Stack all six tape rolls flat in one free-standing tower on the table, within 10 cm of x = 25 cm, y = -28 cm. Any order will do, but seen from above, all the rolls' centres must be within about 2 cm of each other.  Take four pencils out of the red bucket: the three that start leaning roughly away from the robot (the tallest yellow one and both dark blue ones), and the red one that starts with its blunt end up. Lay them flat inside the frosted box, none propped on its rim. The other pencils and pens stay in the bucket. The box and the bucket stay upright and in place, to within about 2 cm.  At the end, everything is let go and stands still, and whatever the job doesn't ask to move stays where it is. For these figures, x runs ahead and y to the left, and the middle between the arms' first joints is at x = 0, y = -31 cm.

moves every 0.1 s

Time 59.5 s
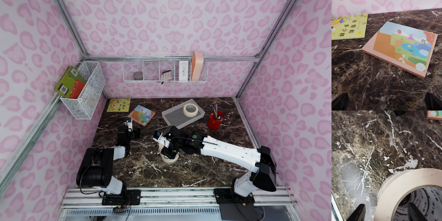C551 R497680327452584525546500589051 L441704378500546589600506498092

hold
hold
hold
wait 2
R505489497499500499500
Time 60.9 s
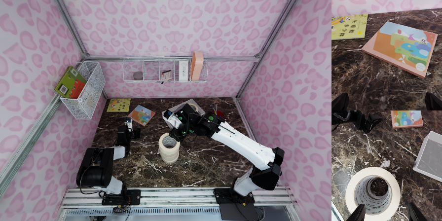C551 R510659345456583536563500578051 L441704378500546589600506498092

R525528580496516496500
R520537577497513497500
R516538577499512499500
R514538578501511501500
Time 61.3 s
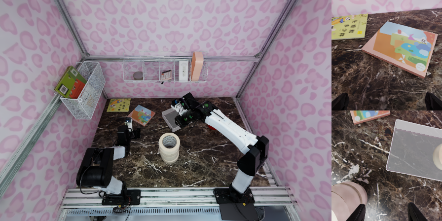C551 R520670366468587538575499566051 L441704378500546589600506498092

R513538579502511502500
R513540580504510503500
R514542580504510503500
R517543579505511504500
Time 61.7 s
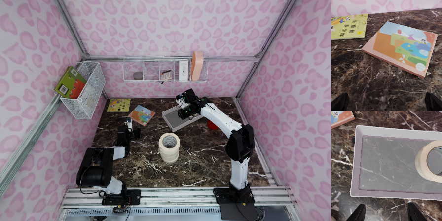C551 R528686392475587542585498553051 L441704378500546589600506498092

R519543578506512504500
R521541570506512504500
R521538563505512504500
R515528549504510504500
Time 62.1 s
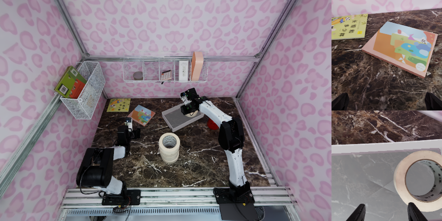C551 R535700411479586547591498542051 L441704378500546589600506498092

R510521537503509504500
R505512523502506503500
R502506515502504502500
R501505510502502501500
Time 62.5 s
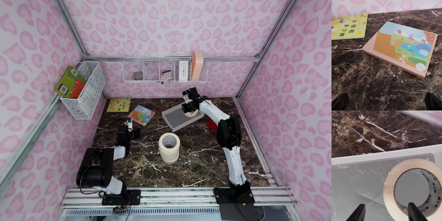C551 R537703416480585549593500538051 L441704378500546589600506498092

R500506509
R501507508
R501507508
R501507507
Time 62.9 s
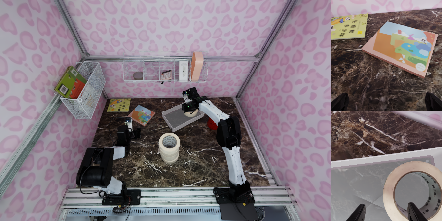C551 R537703418480584550593500538051 L441704378500546589600506498092

R500506504
R501503502
hold
hold
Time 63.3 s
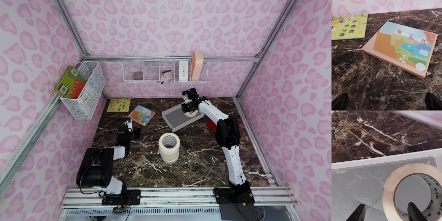C551 R537704418480584551593500537051 L441704378500546589600506498092

hold
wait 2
R501507504500501501495
R501515509500501501495
R500523511500501501493
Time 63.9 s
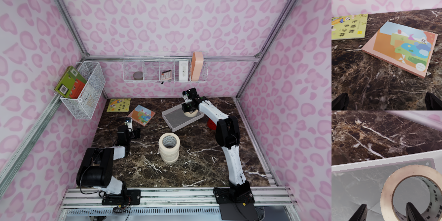C551 R537706420480584551593500536046 L441704378500546589600506498092

R500530511
R499526507
R498520505500500500500
R497511502
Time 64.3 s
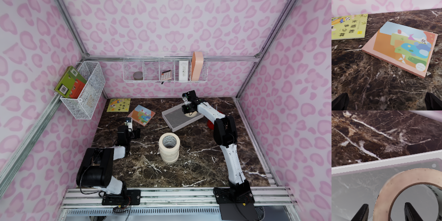C551 R538713422481584551594500535043 L441704378500546589600506498092

R498509500
R499508498
R499508498
R499508497498500500495
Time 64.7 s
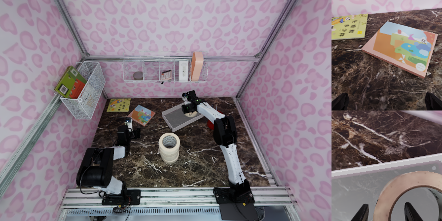C551 R537713423480583552594500535042 L441704378500546589600506498092

R499509497498500500495
R499508497498499500492
R499506497498499500492
R499504497499499500492
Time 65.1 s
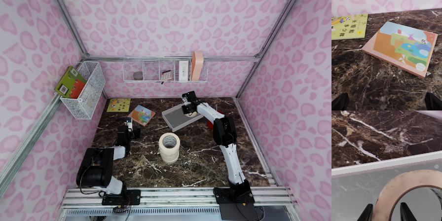C551 R538715423481584551594500535032 L441704378500546589600506498092

R499502498499499500492
R499501498499499500492
R499498500500499500492
R499498499500500500492
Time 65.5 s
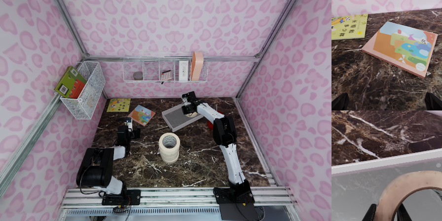C551 R538716422481584551594500535024 L441704378500546589600506498092

R500498499500500500492
R500498499500500500495
R501498500500500500506
R501490496498500499500
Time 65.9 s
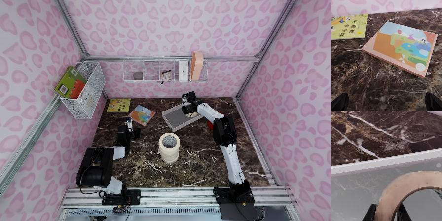C551 R538716422481584551594500535024 L441704378500546589600506498092

R501481492496500498500
R500466491497500498500
R498453494
R495445500503500501500
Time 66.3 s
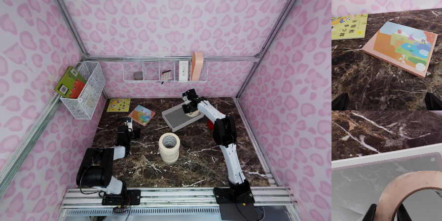C551 R538710420482587546594500535024 L441704378500546589600506498092

R492440504505500502500
R492454504505500502500
R494473501504500501500
R497495496
